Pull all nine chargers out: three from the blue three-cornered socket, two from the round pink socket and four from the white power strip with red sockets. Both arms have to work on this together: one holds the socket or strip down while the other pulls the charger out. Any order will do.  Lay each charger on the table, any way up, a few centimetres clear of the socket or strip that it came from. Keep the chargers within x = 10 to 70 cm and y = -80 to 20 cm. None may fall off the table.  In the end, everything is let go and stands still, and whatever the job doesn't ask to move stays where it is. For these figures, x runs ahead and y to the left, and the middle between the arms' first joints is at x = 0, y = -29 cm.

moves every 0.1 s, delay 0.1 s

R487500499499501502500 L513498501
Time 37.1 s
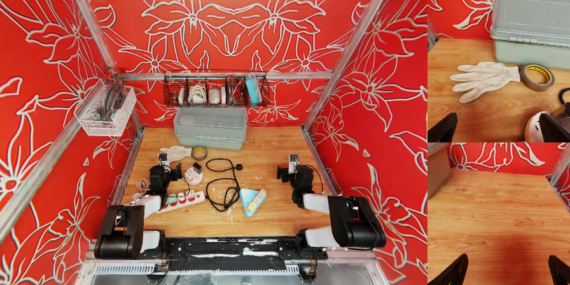C550 R594699378507541591599490497091 L441693377504537593600495497091

R474500498498501505500 L526496502
R461500497497502508460 L528496502495497498500
R460498497496505509460 L520495503491492496500
R465495499497508510474 L508495504488488495500
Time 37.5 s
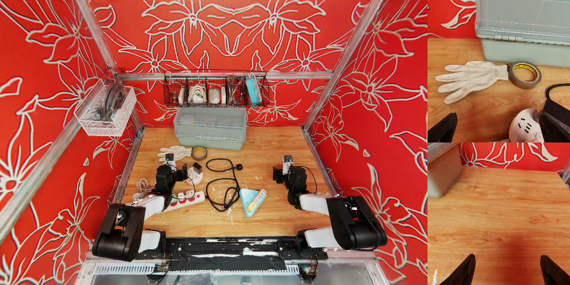C550 R584700377503544590600494500063 L450693377508538592600494494091

R467493501497509510460 L505498501486487495489
R467494500496510511460 L505503498484487495489
R465496499495510512468 L505506496482487495494
R464498498494510512487 L504506495481487495491
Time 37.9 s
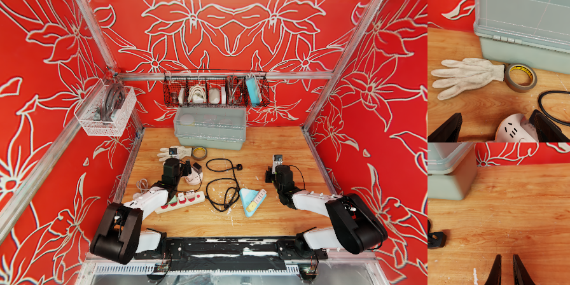C550 R569699376500547588600504499007 L455689379502547588599489503081

R465502497493511512500 L503508494480487496492
R466504497493511512500 L503511493480487496495
R465503497492511513500 L503512492479488496492
R465501497492511513500 L503511491479488496492
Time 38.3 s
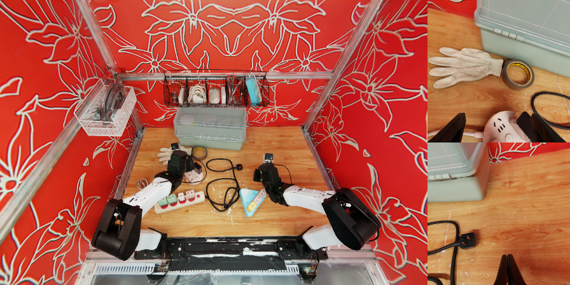C550 R554698376497551586599516494000 L458688380498559581598484515071

R465500497493510513500 L502509491480488497500
R465501496492510513500 L503507490480488497493
R464502495492510513500 L503507490480488497493
R466502496492510512500 L502507489481488497500
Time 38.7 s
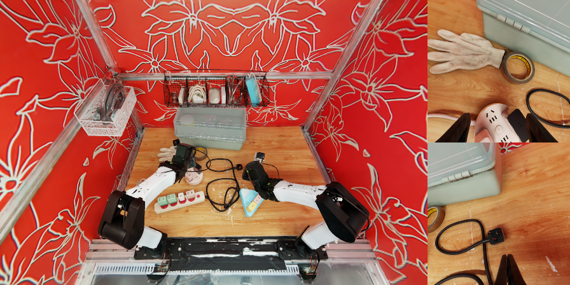C550 R541697375493556582595529487000 L461688381495571570595481526061

R465501496492509513500 L502507488480488497493
R465501495492509513500 L503507487479489497493
R466501495492509512500 L504506488480490497500
R463500495492508512500 L505506486480490496495
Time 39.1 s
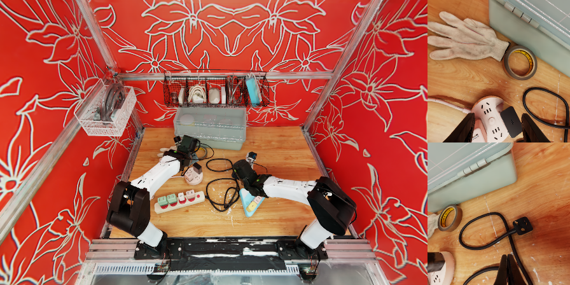C550 R527697374489561579589542480000 L463687382492581559590481538052

R462500495492508512500 L505507484479490496495
R463501495492508512500 L505506485479490496500
R461501494492507511500 L505506485479490496500
R460502494491507511500 L505506483478490496500
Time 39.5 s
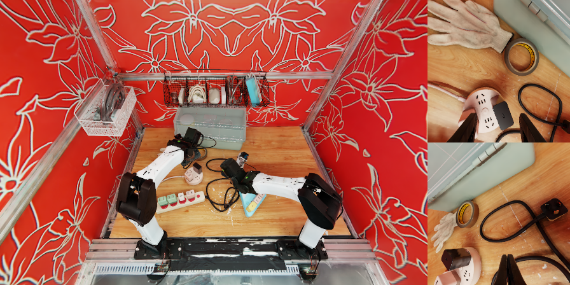C550 R514695373484563576581553473000 L466686382493589546586482548048

R459501494491506511500 L504505483478490496500
R459501493492506510500 L504505483478490497500
R459502492492505510500 L503506482478490497500
R459502492492505509500 L503506481478490497500
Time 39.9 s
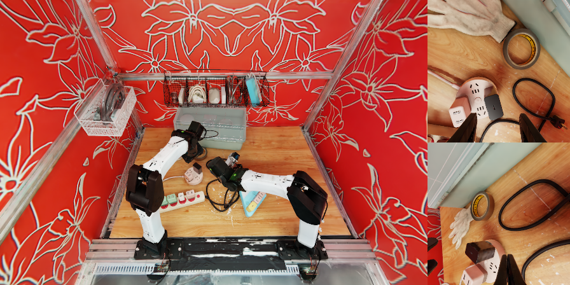C550 R499694373479565573571561466000 L470686383496594533580484557048

R460503492492505508500 L502507480477490497500
R464503493493505507500 L500507480478490497500
R470504494494504505500 L498507481480491498500
R476506494494503503500 L496507480481492499500
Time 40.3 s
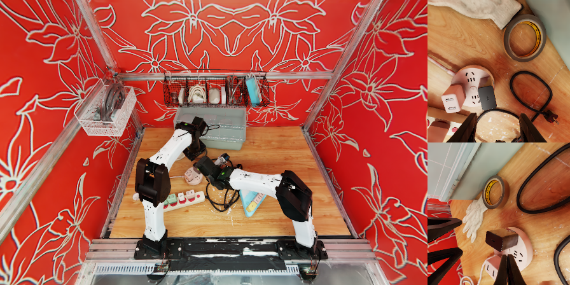C550 R487692372474566571563567461000 L474686384499598521576487564048

R485507495495503501500 L495505481484493500500
R488509495496502501500 L495506483486494500500
R490511495496502500500 L495508484487494501500
R489512496497501500500 L495509486487495501500
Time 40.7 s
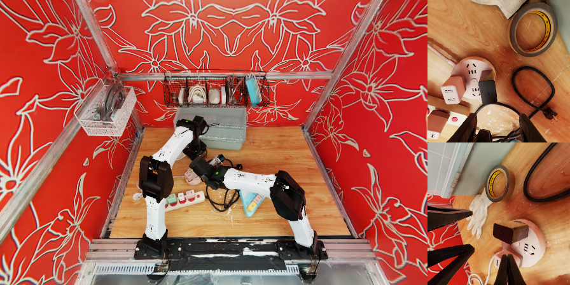C550 R480693371472567569558569457000 L475687382502599511572491569048

R489511497 L495509487488495501500
R490510496498501500500 L495508487488495501500
R490508497 L495507486489495501500
R489507497498501501500 L495506487489496501500
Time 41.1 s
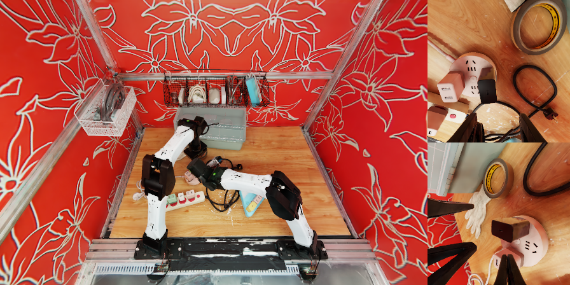C550 R477695371472568568557569455000 L476689382503600506570493571048

R491507497 L494506487489496501500
R494506498 L493505488490497502500
R496506498 L492504487491497502500
R497504498 L492503487492498503500
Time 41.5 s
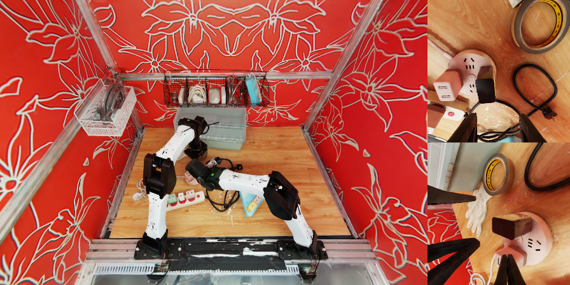C550 R475696370471568568555570454000 L476690382505600503569494572048

R497504498 L492503487492498503500
R497504498 L492503487492498503500
R498505498 L493503488493498503500
R500504498 L494502491495498502500
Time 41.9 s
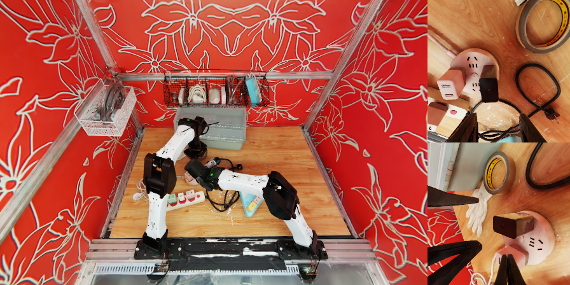C550 R474696370471568567555570454000 L476690381504600500568497573048

R502503499 L496501493497499501500
L498500497
hold
hold
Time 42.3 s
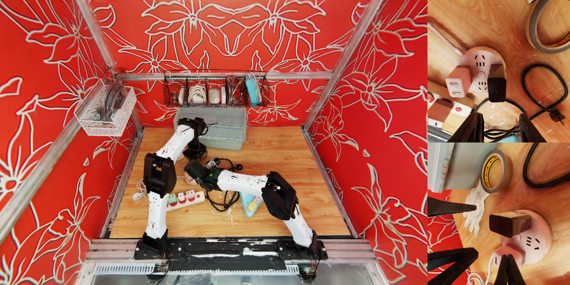C550 R474697370472569567556568453000 L474690379502600497567501574048

hold
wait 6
R496501504 L497502503
R491503508 L494504505
R492513507 L494507505
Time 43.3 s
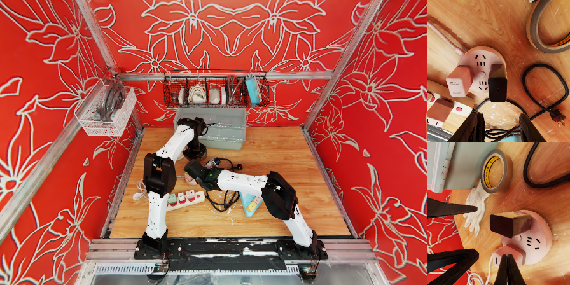C550 R473697370471569567556569454000 L474690379502600497567501574048

R497523504 L496509504
R502534502 L499513503
R502540501 L501515503
R502540501 L501520504
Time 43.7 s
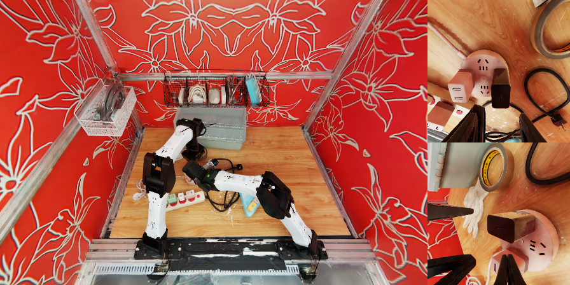C550 R472702371472569567556569453000 L472693379502600496566502575048

R502535502 L502522505
R505532498498500498500 L502524506502502500500
R509532495496499495500 L502524507503502499500
R509525495496499495500 L502522507503502499500
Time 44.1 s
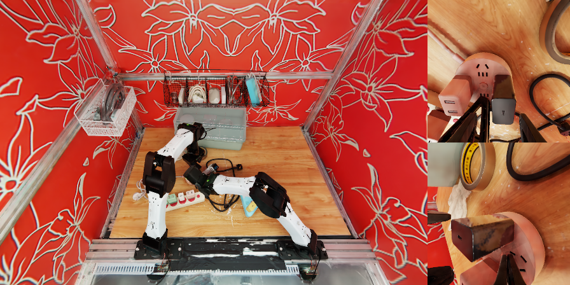C550 R472712371473570566557567453000 L472699379502600495566503575048

R508521495496499496500 L502521506502502500500
R508521495496499496500 L502515507503502499500
R508521495496499496500 L502513506502502500500
R508521495496499496500 L501510504
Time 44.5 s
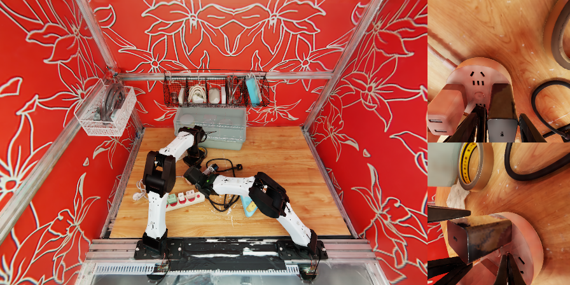C550 R472713371473570566557567453000 L472705379502600495566502575048

R508521495496499496500 L501507505
R513531491494498493500 L501506503501502500466
R518540486491498489500 L500506502501502500466
R521545482489497487500 L500504502500502500482
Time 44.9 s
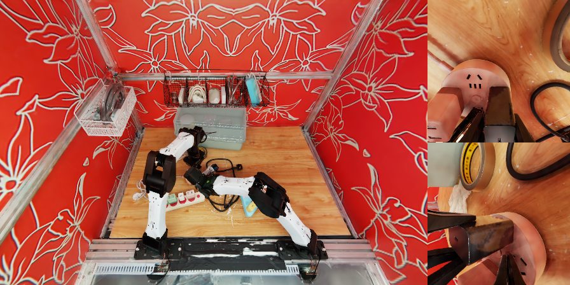C550 R472713371472569567556568453000 L473705380503600497566501575030

R525551479487497484500 L500503501500502501487
R526551479487497484500 L501493503502502500487
R525550479487497484500 L502483506504502499487
R525550479487497484500 L502469505504502499490
R525551479487497484500 L502455505504502499490
R521543483489497486500 L501450504504502499490
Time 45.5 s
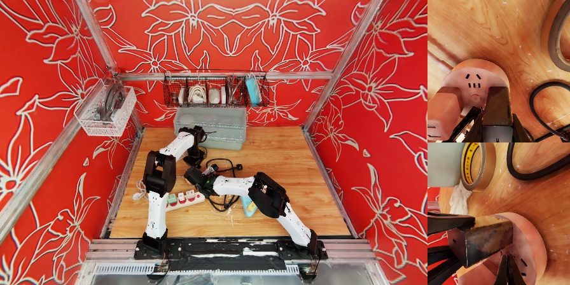C550 R472712371472568568555569454000 L472704380502600496566501575027

R518537485490498488500 L501449501503502499490
R514526489493498491500 L500461498
R510520491494498493500 L498475491
R508515493496499495500 L498483491498502500490
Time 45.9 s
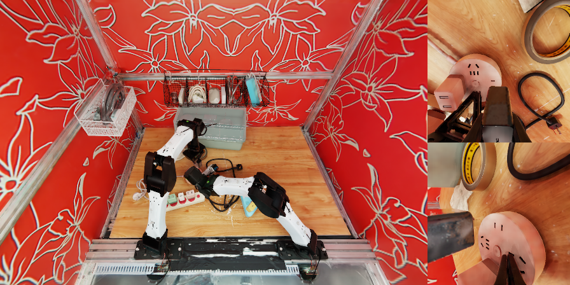C550 R472713371472568568555569454000 L473694382503600499566499575027

R506510495497499496500 L499484494
R505509495497499496500 L500484497
R504506496497499497500 L500486498
R503503497498499498500 L500487498501501500490
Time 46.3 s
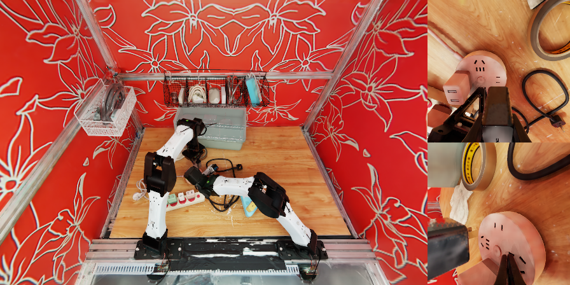C550 R472713371472568568555569454000 L473693381502600497566501575027

R503500498 L500486499
R502498498499499499500 L500487499
R501495498 L500489499
R500493499 L500490499500501500490
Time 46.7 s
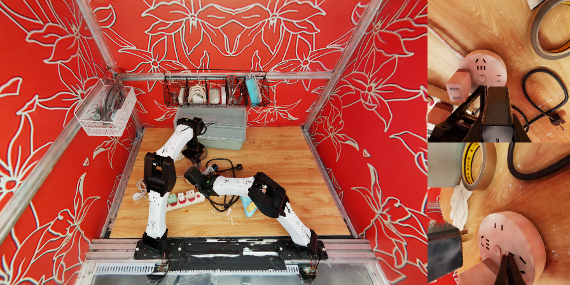C550 R472713371472568568555569454000 L473692381502600496566501575027

R501494499 L500491499
R501494499 L500494500
R500493499
R500493499
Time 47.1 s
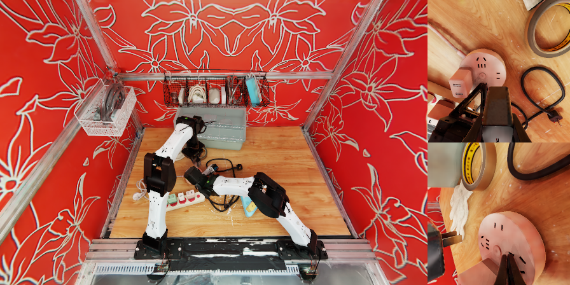C550 R472713371472568568555569454000 L473689381502600497567501574027

R500493499
R500493499
R499494499
R499494500
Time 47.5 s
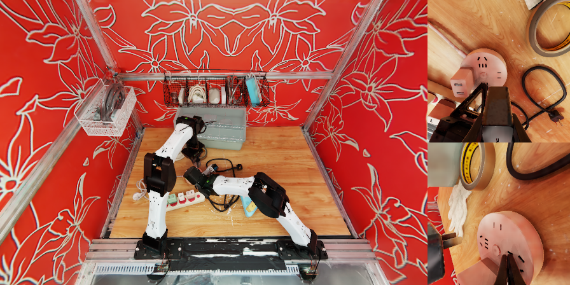C550 R472713371472569567556568453000 L473689380502600496567501574027

R499494500
R499494500
R498494500
R499494500
R499494500
R499494501
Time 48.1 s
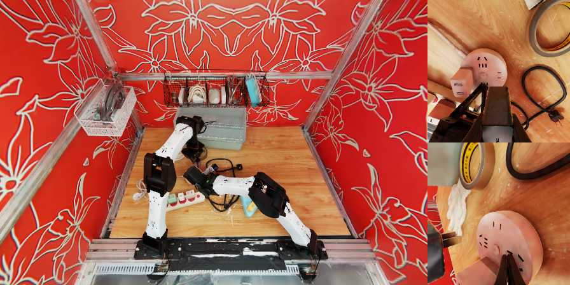C550 R472713371472570566557567453000 L473689380502600496567501574027

R499495501
R499496501
R499495502
R499496502
R499496502
R498496501
R498496501
R499496502
R499496502
R499496502
R499497501
